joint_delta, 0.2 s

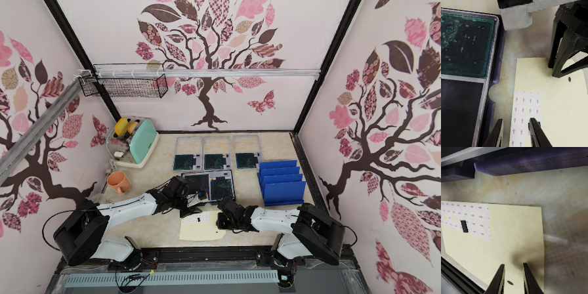R joints 56 78 26 -8 -10 57, 136 -52 20, 14 50 -85, 8 -87 -49, 19. L joints -40 82 37 -13 26 31, 195 42 62, 7 -63 -77, -99 -16 4, 28. Camera -127 -62 892, 64 0 -77, -2 -100 -1

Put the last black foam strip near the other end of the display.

R502514495529504500499 L456412434526442425501
